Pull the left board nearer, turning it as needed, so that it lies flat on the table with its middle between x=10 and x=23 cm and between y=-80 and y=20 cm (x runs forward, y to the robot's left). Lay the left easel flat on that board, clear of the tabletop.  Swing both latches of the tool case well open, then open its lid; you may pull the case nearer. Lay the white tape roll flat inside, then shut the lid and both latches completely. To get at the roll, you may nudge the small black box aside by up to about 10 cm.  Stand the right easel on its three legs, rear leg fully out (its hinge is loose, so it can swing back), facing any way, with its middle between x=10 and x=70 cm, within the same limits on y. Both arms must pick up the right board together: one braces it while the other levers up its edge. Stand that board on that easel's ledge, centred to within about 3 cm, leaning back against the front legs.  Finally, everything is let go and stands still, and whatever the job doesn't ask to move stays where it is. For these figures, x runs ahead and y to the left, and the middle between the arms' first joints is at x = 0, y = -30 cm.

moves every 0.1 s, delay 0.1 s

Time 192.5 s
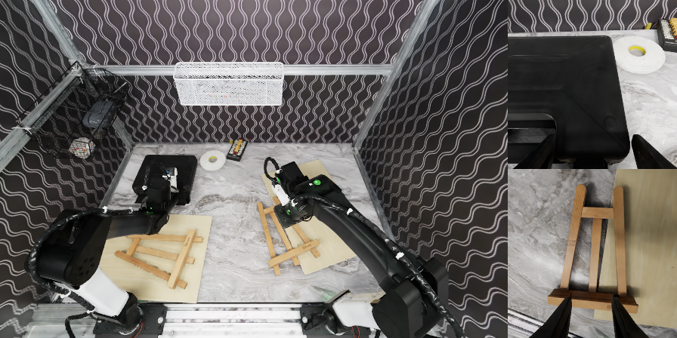C551 R522659332489597523591501541040 L421681379502552586600500498074

L498506477473501502490
L498502477472501501490
L498495480473501501490
L499490482474501501490
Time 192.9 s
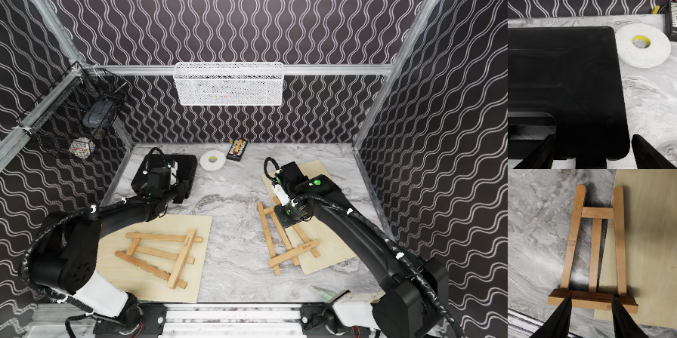C551 R522659332489597523591501541040 L421678380501565576600501498074

L500487485476501500490
L500486487478500500490
L501481500485500500490
L502475510491499499490
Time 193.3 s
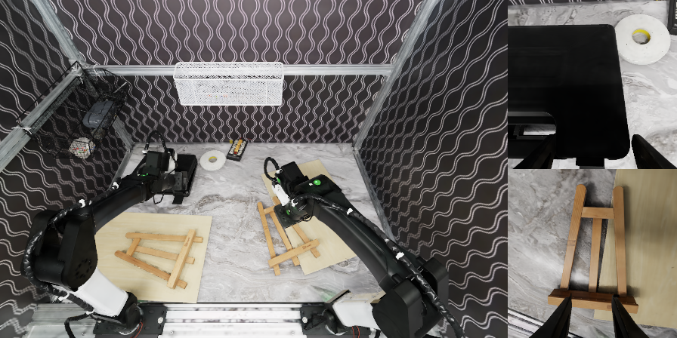C551 R522659332489597523591501541040 L421671381501577563600501497074

L502481507495499499490
L502486503
L501489499
L501490499
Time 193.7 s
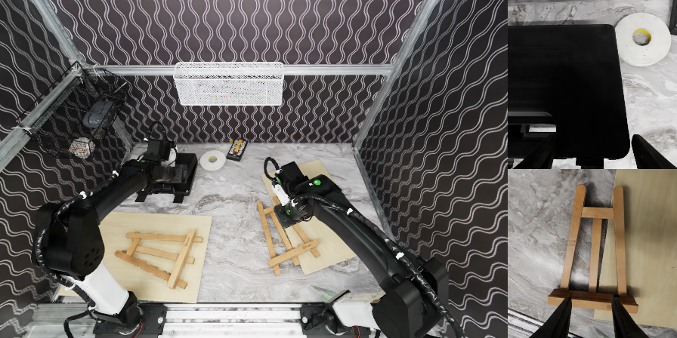C551 R522659332489597523591501541040 L421668383500582558600502497074

L501490499501500499519
L502490499501500499519
L501490499502500499515
L500492499
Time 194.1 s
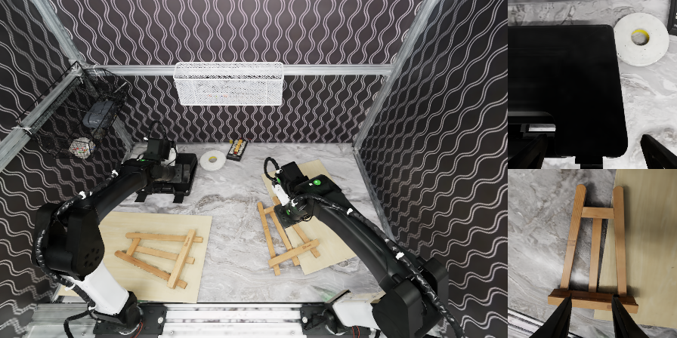C551 R522659332489597523591501541040 L421667383501582557600501497091

L500494499
L500494499
L500494499
L500496499
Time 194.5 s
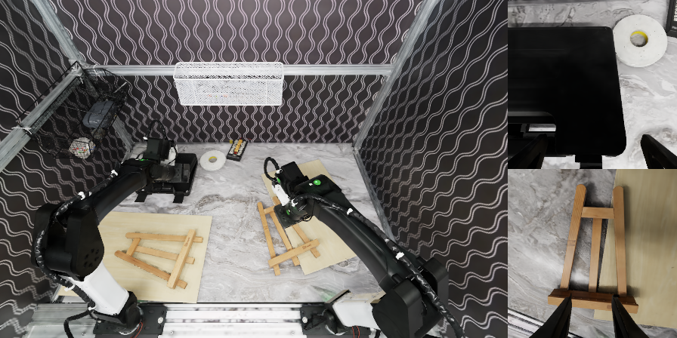C551 R522659332489597523591501541040 L421666383501582558600500497091

L499491489499500500500
L498486479497500501500
L502464490508501499500
L505445505520503498500
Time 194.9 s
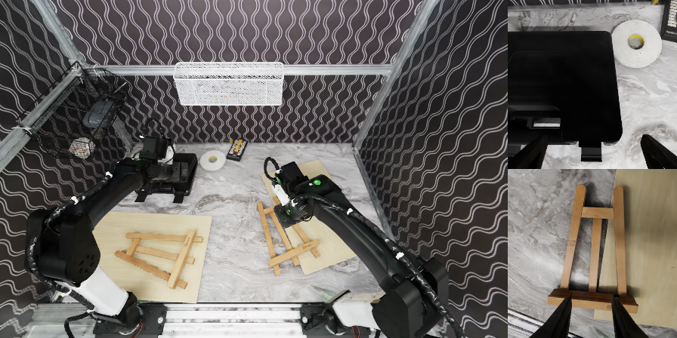C551 R522659332489597523591501541040 L421661381502580559600500497091

L497463503526503498500
L487488496528503499500
L479509490529503500460
L474509495533503501460
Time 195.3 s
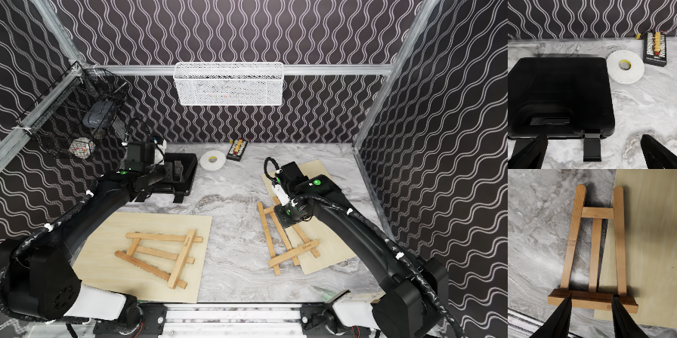C551 R522659332489597523591501541040 L418653377504566575600498496082

L474496503540504501460
L476484506545505502460
L472515498530502502460
L468551486513499502475
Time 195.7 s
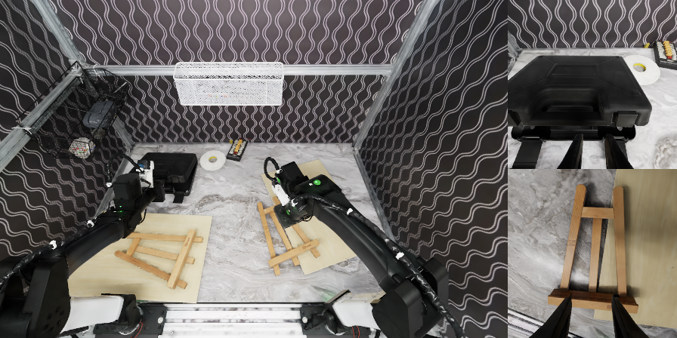C551 R522659332489597523591501541040 L407663371504545589600498497015

L479545490505500502494
L491525497503501502500
L502493507508503502500
L503486509509503503500
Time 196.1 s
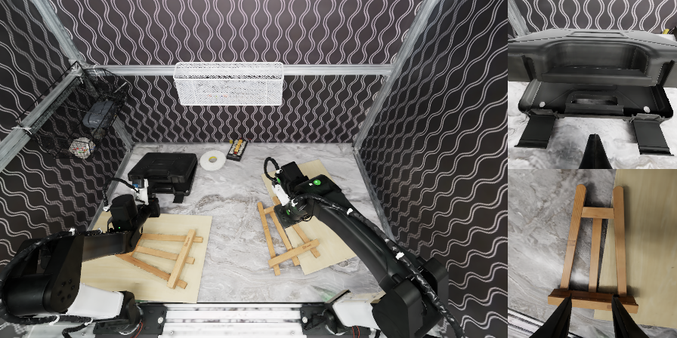C551 R522659332489597523591501541040 L400678367500543590600498501000

L503493505505503502500
L503498503503503502500
L502502502
L502505501
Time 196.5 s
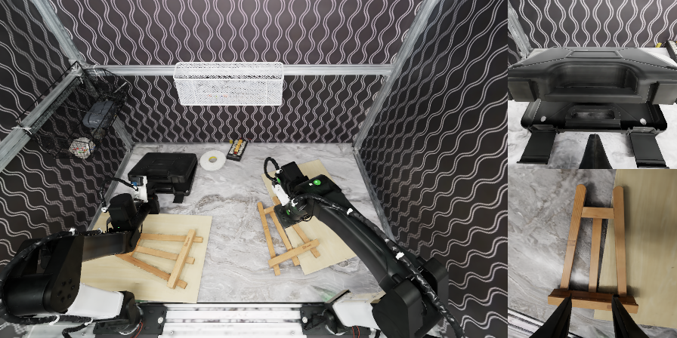C551 R522659332489597523591501541040 L400674368502537593600499499000

L501506499
L501504499
L500502499
L500502499
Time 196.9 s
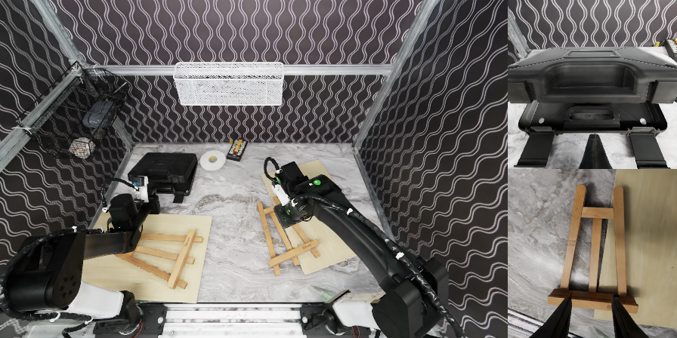C551 R522659332489597523591501541040 L401674369503537593600500497000

L499502498
L499502499
L500502499
L500502499
L500504510
L499506520
L499504531
L498495538
L498481533504499500500
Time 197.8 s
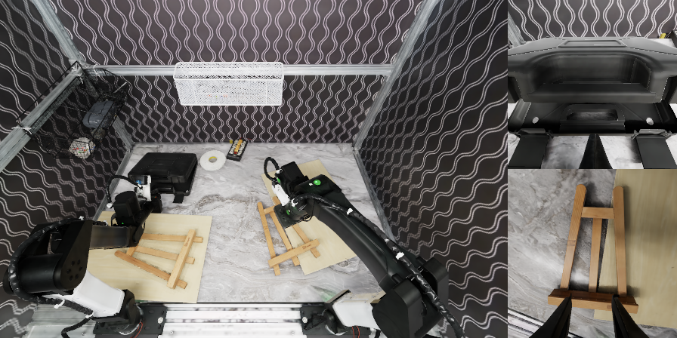C551 R522659332489597523591501541040 L400679373503541591600499497000

L499474525504499500500
L500469518
L500467516
L500456520505499500500
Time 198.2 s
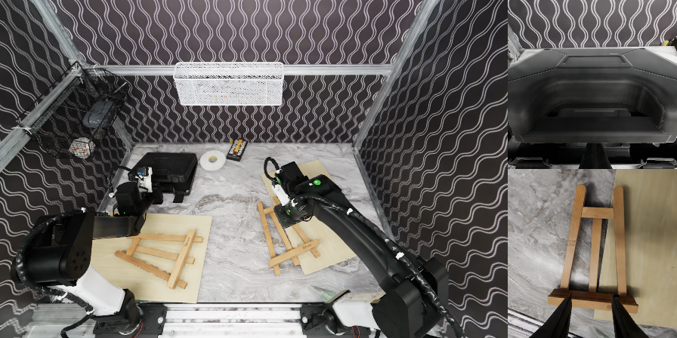C551 R522659332489597523591501541040 L400677380503541591600499497000

L500446524508499500500
L500438530511499501500
L500435533512499501500
L500435537512499500500
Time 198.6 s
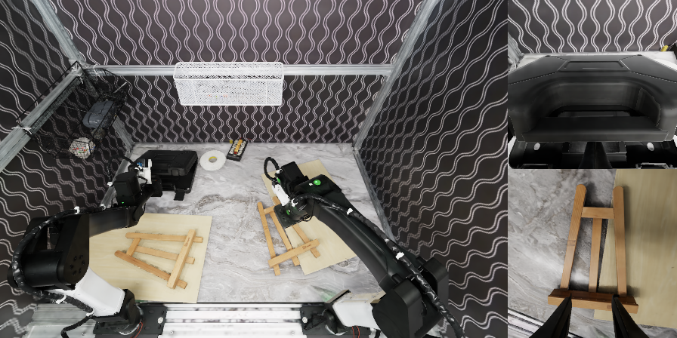C551 R522659332489597523591501541040 L400670385503542591600499497000

L500437538512498500500
L500443540511498500500
L500453542509498500500
L500463542507498499500
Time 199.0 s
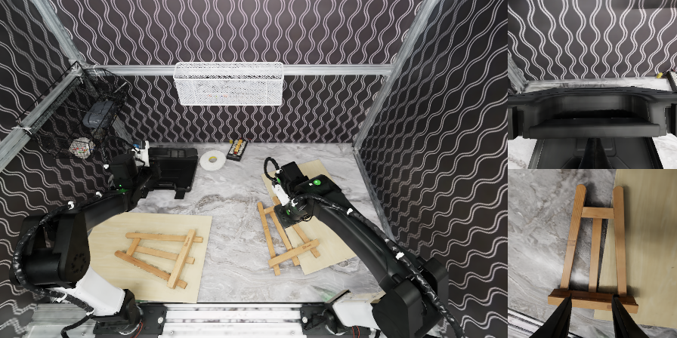C551 R522659332489597523591501541040 L401655396504534594600500496000

L500468541506498499500
L500473537506498499500
L500476535505498499500
L500480533505498499500
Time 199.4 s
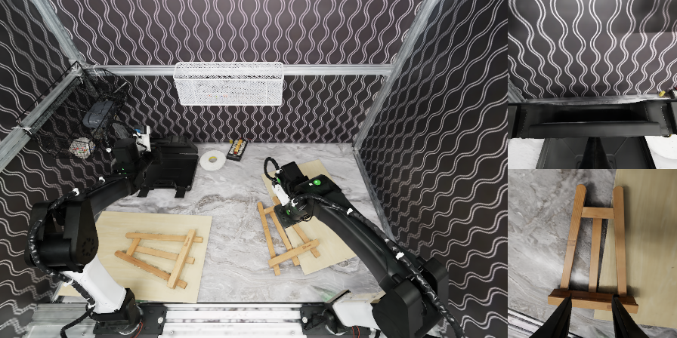C551 R522659332489597523591501541040 L401648408504530595600501496000

L500482532504498499500
L500485531503498499500
L500487531502498499500
L500491522502498499500
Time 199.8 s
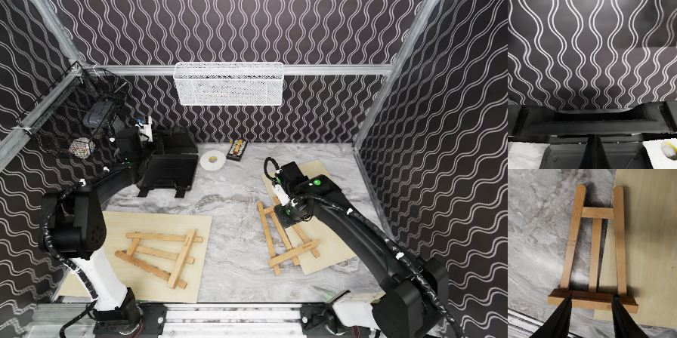C551 R522659332489597523591501541040 L401645418504527596600501495000

L499493513
L499495493
L498494480
L498494469
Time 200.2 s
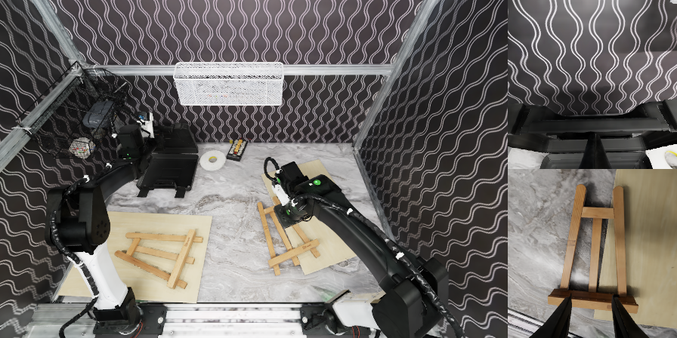C551 R522659332489597523591501541040 L401646420504528596600501495000

L498483463503498499500
L522464470500500500540
L546457477494502500540
L566469485486503501540
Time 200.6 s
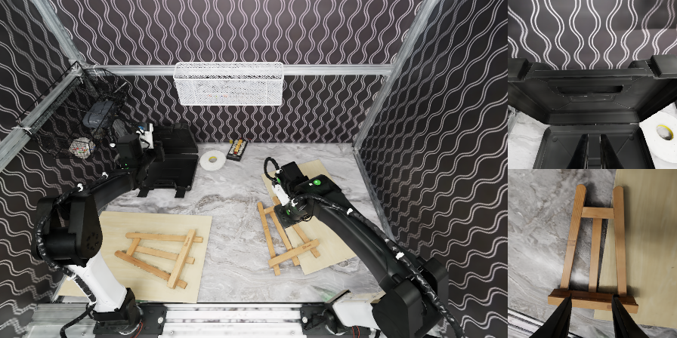C551 R522659332489597523591501541040 L404649410504534594600501495026

L572486489480503501528
L560514496478501502521
L548541503476499502507
L540567512475497503500
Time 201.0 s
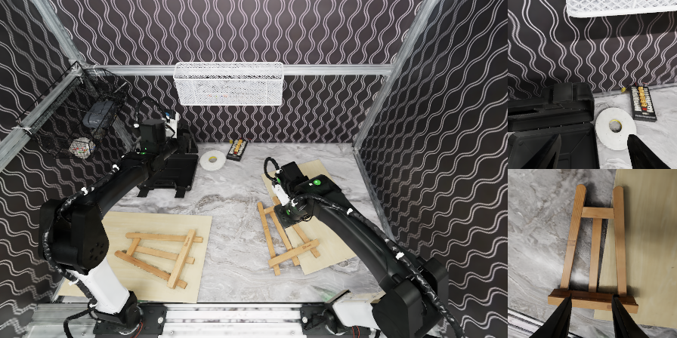C551 R522659332489597523591501541040 L431640408514544589599501484066

L535577517476497503500
L532570519481497503500
L535557521485498502500
L536551524488499502500
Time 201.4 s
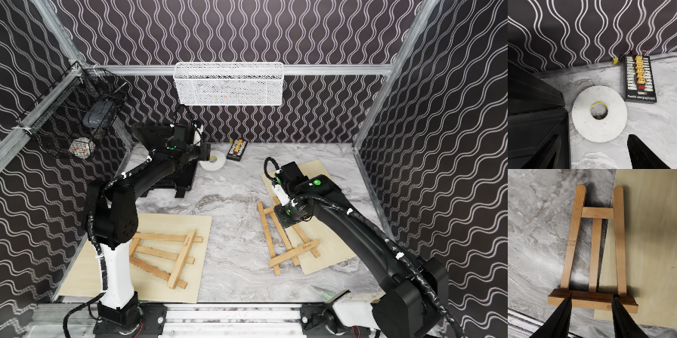C551 R522659332489597523591501541040 L444665414513565575598500482066

L536550525489499502500
L522535515491498501500
L508521504493497501500
L497505497496496501500
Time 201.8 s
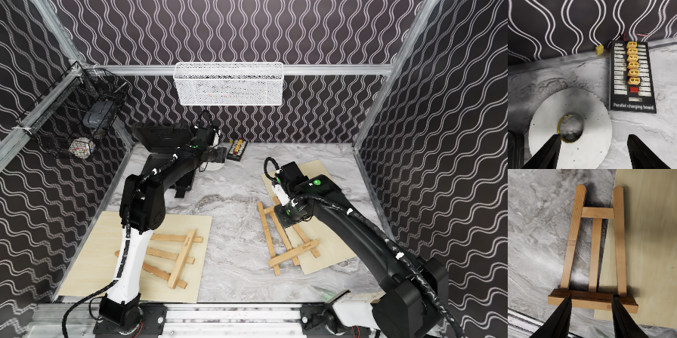C551 R522659332489597523591501541040 L456680421515572568598499480066

L497493500500496501500
L496491502501496500500
L496491503501497500500
L497492503
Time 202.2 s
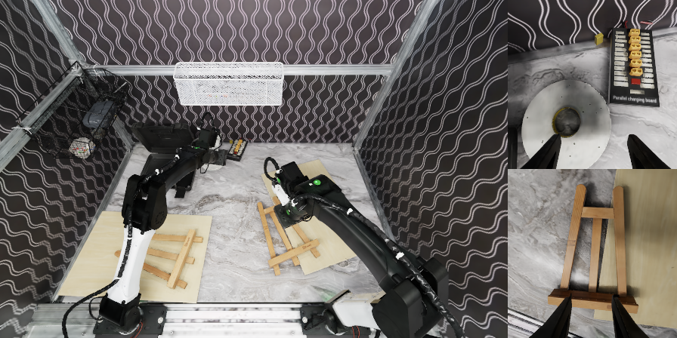C551 R522659332489597523591501541040 L456682420513574566598499481066

L499494502
L499498500
hold
hold
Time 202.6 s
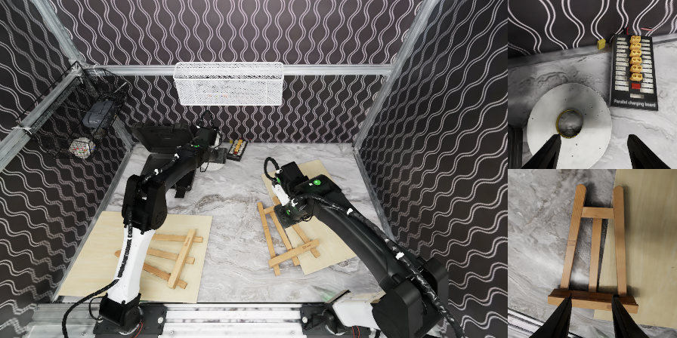C551 R522659332489597523591501541040 L456680421512573567598500482066

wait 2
L501511503
L502523507
L503533510
L503542512
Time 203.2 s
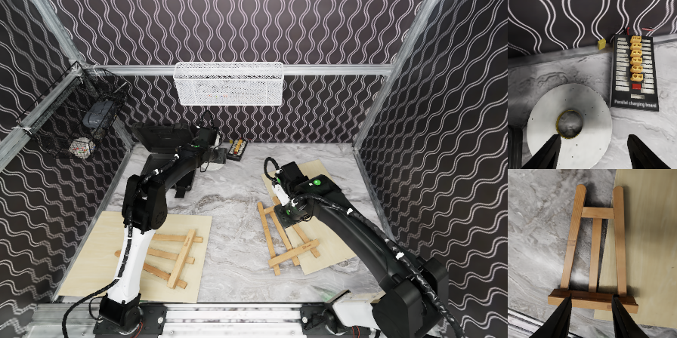C551 R522659332489597523591501541040 L456681422512573567598500483066

L503539510
L502529510
L502517511
L503511512504500499500
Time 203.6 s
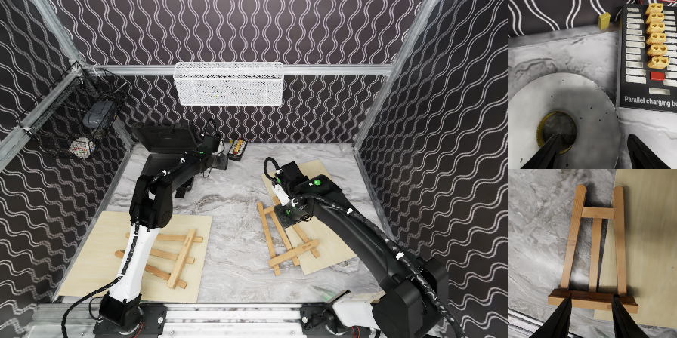C551 R522659332489597523591501541040 L457693422511575565598500483066

L502509510503500499500
L501509507
L500509505
L500508504
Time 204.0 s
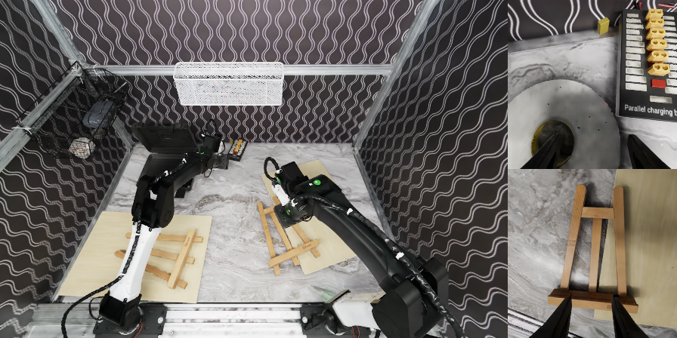C551 R522659332489597523591501541040 L457693424512574566598500483066

L500508504
L499507503
L499505502500500500464
L499503501500500500464
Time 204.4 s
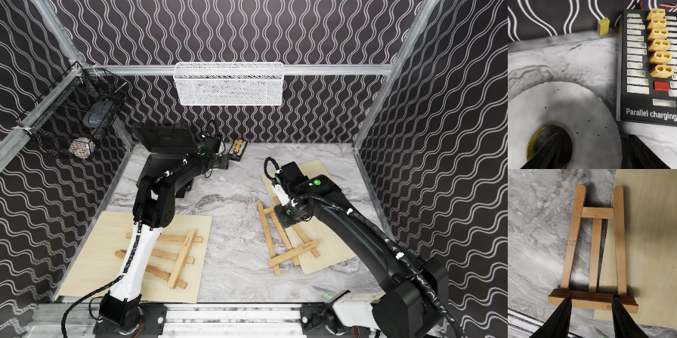C551 R522659332489597523591501541040 L457694425512573567598500483058

L499504499499500500480
L500509496497500500485
L500505496498500500485
L500505496498500500485
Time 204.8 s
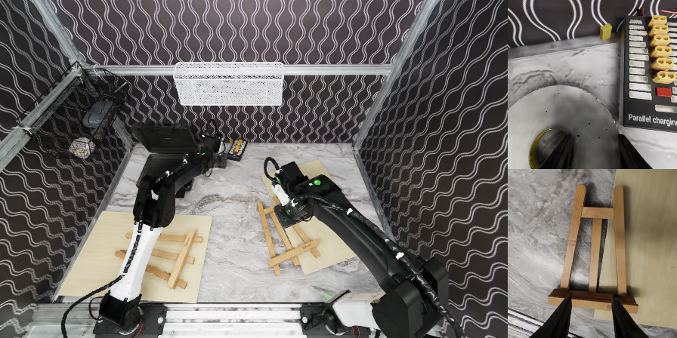C551 R522659332489597523591501541040 L457694426511572569599501483045

L500505496
L500505496
L500498495
L500490494
L500476491
L500463488
L500448485
L502434485
L503421487
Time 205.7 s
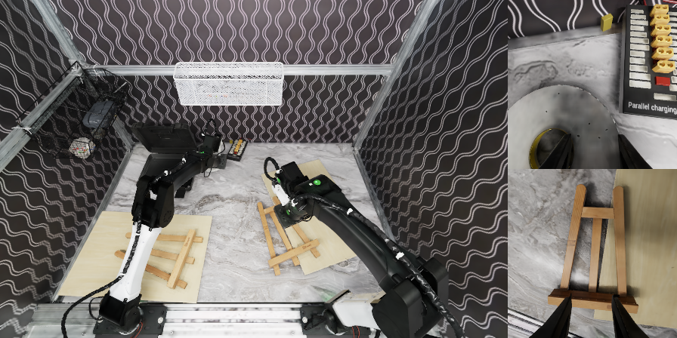C551 R522659332489597523591501541040 L456693423511576564599500483045

L502409492506500499490
L496405486509499499490
L491408477510498499490
L479431461509497499490
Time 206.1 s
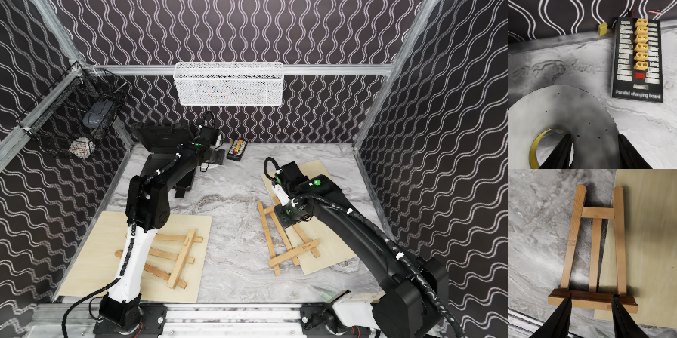C551 R522659332489597523591501541040 L455680418511578561599499484045

L471454454509495500490
L461474460509494500490
L456481474511494499490
L447480495514493499490
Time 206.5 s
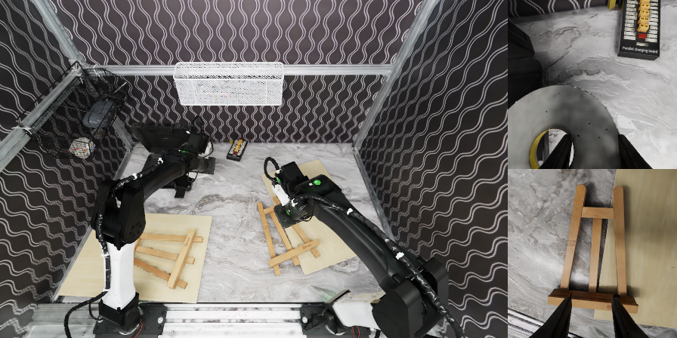C551 R522659332489597523591501541040 L446677399508581558599500486045

L442477508515494498490
L444474519516496499490
L447474523515498499490
L448475523514500500490
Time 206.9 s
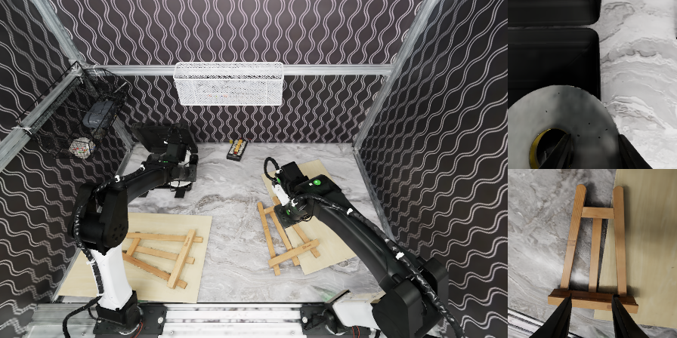C551 R522659332489597523591501541040 L426683396502581559600500497045

L448478522513501501490
L467478518512503502490
L487479514510504502490
L502480511509505502490
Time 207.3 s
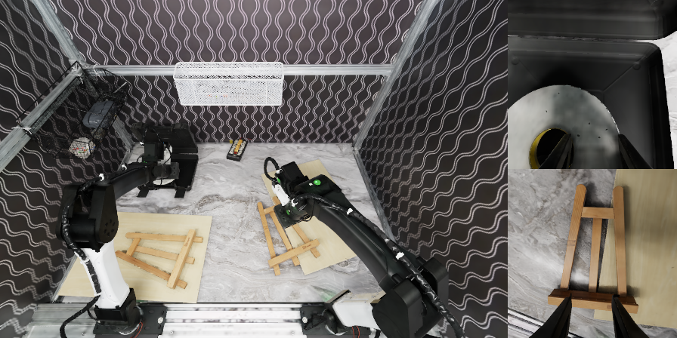C551 R522659332489597523591501541040 L408683400499578563600499503045

L509481509508505502490
L507481508507504502490
L506482508507504502490
L504482507506503502490
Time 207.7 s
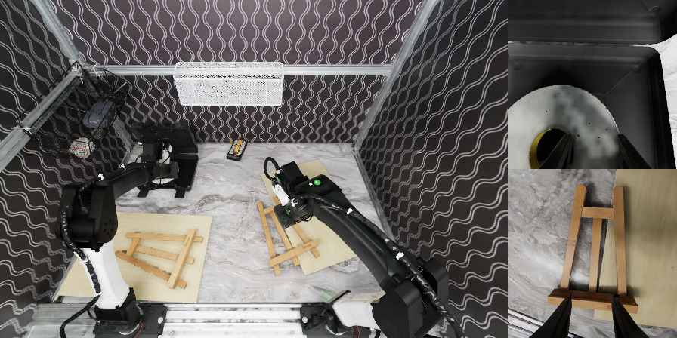C551 R522659332489597523591501541040 L409682401501577564600499500045

L502484505505502501490
L501486504504501501490
L500487503503500500490
L500489502
